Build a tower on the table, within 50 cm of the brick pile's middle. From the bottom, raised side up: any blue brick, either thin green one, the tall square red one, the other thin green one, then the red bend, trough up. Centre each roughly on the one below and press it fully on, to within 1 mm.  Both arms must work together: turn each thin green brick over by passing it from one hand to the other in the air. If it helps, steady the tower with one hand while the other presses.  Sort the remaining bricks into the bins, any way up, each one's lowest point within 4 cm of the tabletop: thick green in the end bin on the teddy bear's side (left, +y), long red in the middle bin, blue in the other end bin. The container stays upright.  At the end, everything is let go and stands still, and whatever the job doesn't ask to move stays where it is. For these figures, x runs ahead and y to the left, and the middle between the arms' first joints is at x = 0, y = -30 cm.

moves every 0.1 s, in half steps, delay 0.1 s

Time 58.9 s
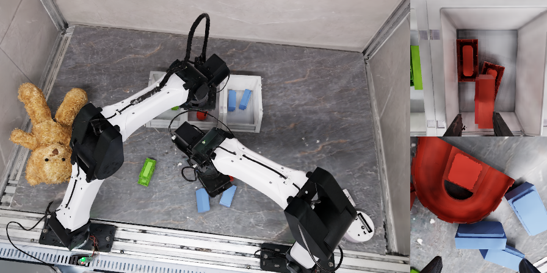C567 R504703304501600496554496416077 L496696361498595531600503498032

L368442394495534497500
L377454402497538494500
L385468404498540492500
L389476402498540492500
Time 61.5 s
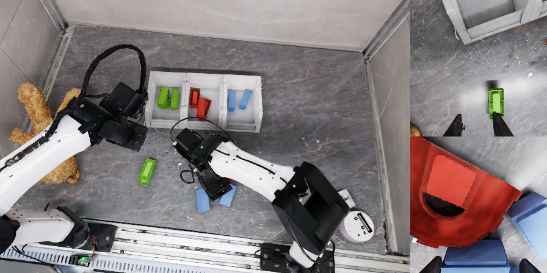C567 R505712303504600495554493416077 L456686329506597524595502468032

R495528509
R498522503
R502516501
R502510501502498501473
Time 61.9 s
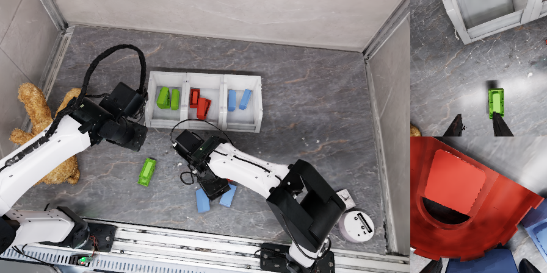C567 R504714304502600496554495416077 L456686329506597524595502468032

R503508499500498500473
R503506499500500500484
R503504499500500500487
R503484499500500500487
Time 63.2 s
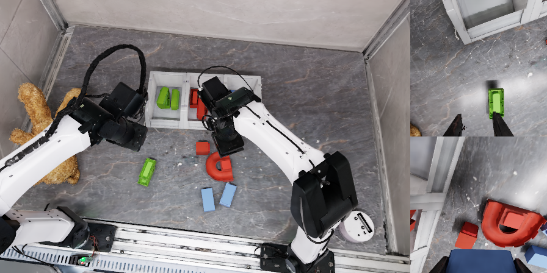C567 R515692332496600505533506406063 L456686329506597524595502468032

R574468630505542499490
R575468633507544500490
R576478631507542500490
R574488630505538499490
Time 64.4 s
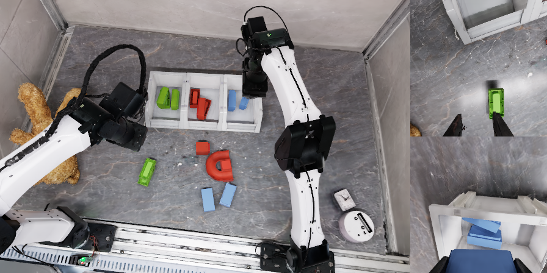C567 R537690374500599513496513401063 L456686329506597524595502468032

R503492502
R503492502
R499494502
hold
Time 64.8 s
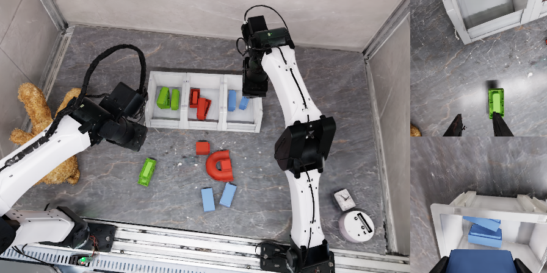C567 R537689374500599513495513401063 L456686329506597524595502468032

hold
hold
R503516499 L522508483497508501500
R504534498499498502490 L543514467496518502500
R505554499 L579524437493540508512
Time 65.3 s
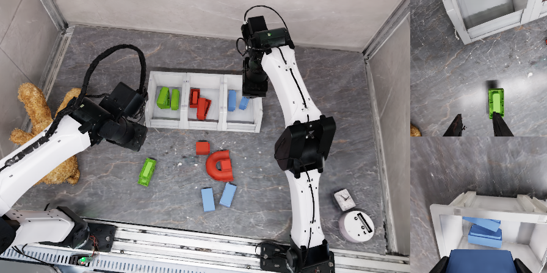C567 R537692374500599512495512401063 L457686328506597523594502466032

R501548505507498504490 L606532414488558512512
R499524518515498506490 L618540402485576517540
R496506523518498508490 L621536402484586519534
R494490526520496509490 L626528405485594517529
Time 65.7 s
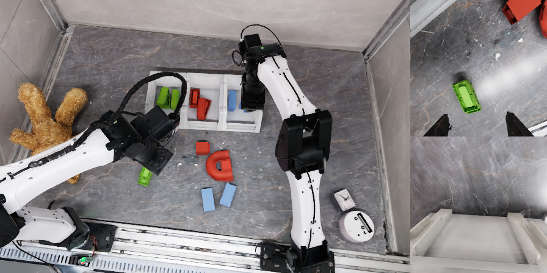C567 R539705371502600505494505400063 L473692314506599515579505439067

R494490522517496507490 L629524404485598517512
R493492517512496507507 L621538405487592518507
R494494515509496505500 L612550406487586518500
R494492510507496504514 L579556426491566515500
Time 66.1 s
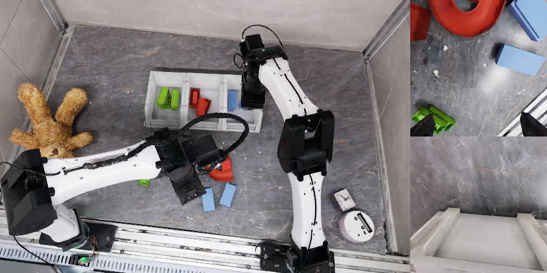C567 R539705372501599510494510401063 L495697299503600506541505409087

R496492507506496506507 L555554446492548509500
R495478504504496505500 L528532472495528504500
R496464502504496505500 L521514489497516501500
R496434502504498505500 L517504494498508499500
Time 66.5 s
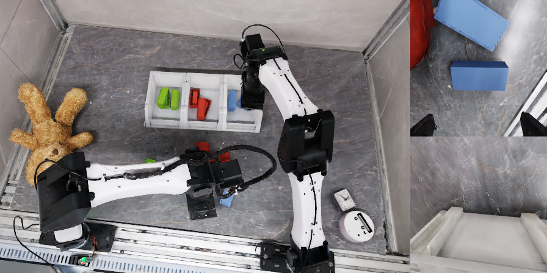C567 R538705373500599511494511401071 L502705290497600503518503402088

R496408502 L517502494498506499500
R498422499 L513504494
R500460488 L513506494
R504500477489498498500 L508506495
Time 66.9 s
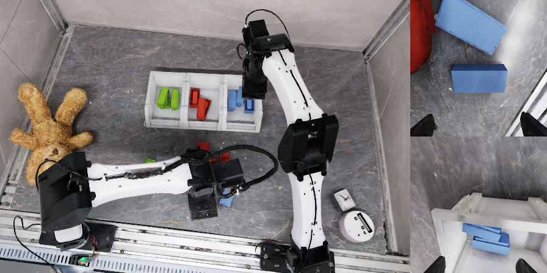C567 R537692376498598517494517402071 L503705291498600503517503402088

R502506480491498499500 L505504496
R502504489493498500500
R501504491
R501502494
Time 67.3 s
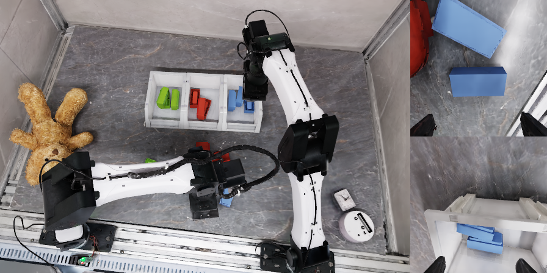C567 R538692374499599514495514401071 L504705291498600502516502401088

R498504499
R499504502
R498504503
R499508502
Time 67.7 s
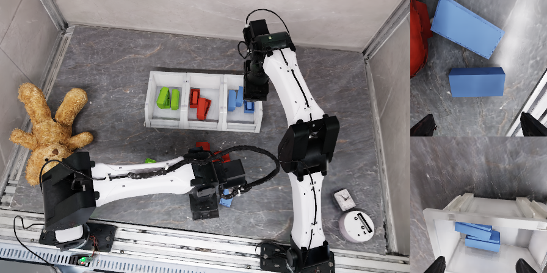C567 R538692373498599513495513401071 L504705290498600502516502401088

R499508502
hold
hold
hold
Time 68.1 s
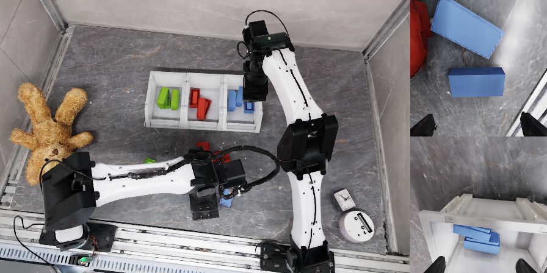C567 R538693373498599512495512401071 L504705290498600502516502401088

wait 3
R509488477504490498500 L516498505502498501500
R518476455505480496500 L533496508502496501500
R535456414508456491500 L530516508
R544416398521436489500 L511536504
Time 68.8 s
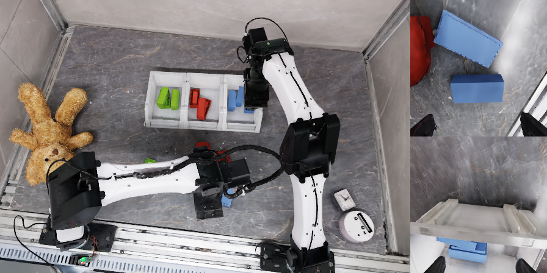C567 R540697367500600506501506400071 L508705291499600502516502401088

R549402385529414487500 L493554500
R551408382533398483500 L493562500
R552432380530386476500 L495558501
R554452377527380470500 L498550503
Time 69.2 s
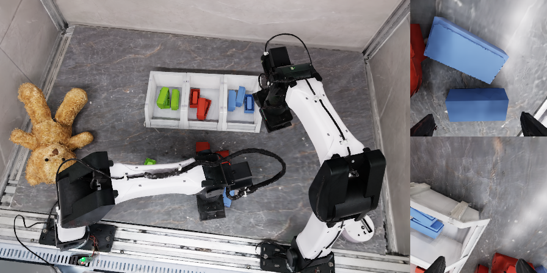C567 R547686343501599513540511409071 L509712291497600502516502401088

R558460374524380463500 L498536503
R560462371523380460500 L498528503
R559462372521390461500 L496522502
R558464370516398461500 L494518503
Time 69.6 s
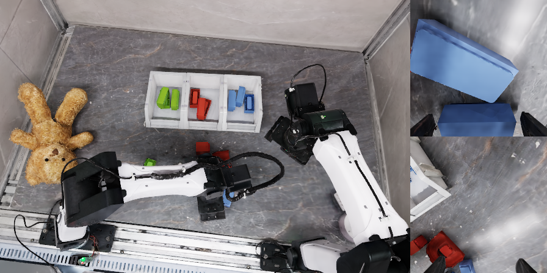C567 R555680319503597524583510446071 L509716291498600502516502401088

R549474390510422467500 L490514501501496503463
R538484409505440473500 L488510500501496503463
R523496446500462481500 L488508500501496503480
R512506472498478487500 L488506500501496503488
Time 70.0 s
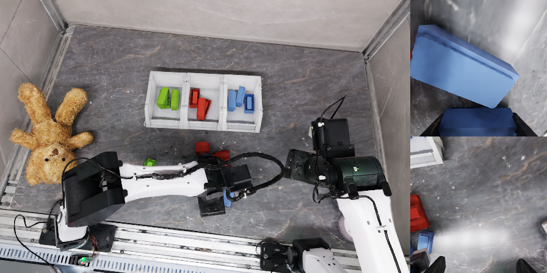C567 R563675301506594533598501480071 L510716291499600502516502401063

R507510488498488492500 L488484500501496503488
R506508494500494496500 L488462500501496503488
R505506496 L495428527503496499490
R504504498 L506396557507496492490
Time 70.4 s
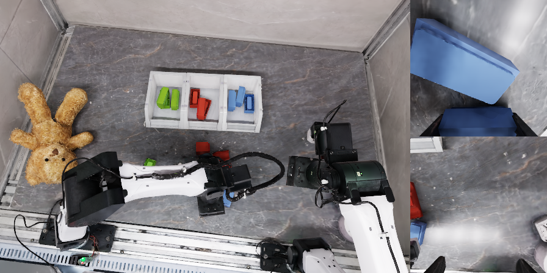C567 R563675299506595531599498487071 L509715291497600502516502401063

L522386601516498484490
R501498503505500499500 L523392639521498480490
R501496503 L524406660529500478490
R500498504 L527422667534502478490
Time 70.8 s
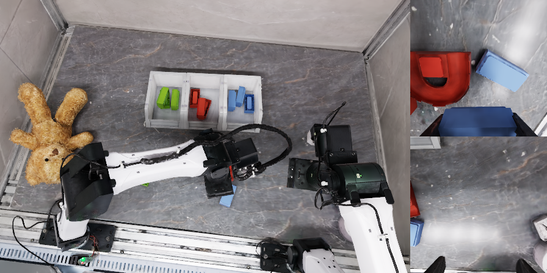C567 R564676298507595531599497488071 L516700305508599507519506402063

R500498507 L531444667538504483490
R500500504 L539460670541502485490
L542468676543500486490
L545466683546498485490
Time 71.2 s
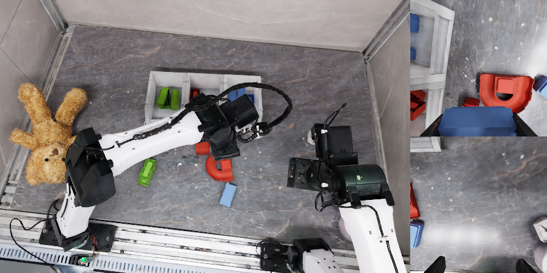C567 R564676299507594533599497488071 L522690330518596523521519404063

L546468685545496487490
L546474685544496489490
L534492650535496495490
L521506617527496497490
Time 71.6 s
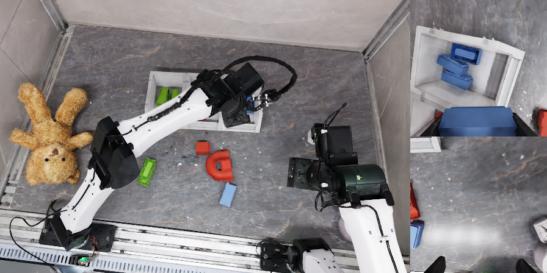C567 R564676299507594533599497488071 L530687356525588541524535410063

L504508568517498503490
L495500539511498502490
L490492524508498502490
L491488523507496500490
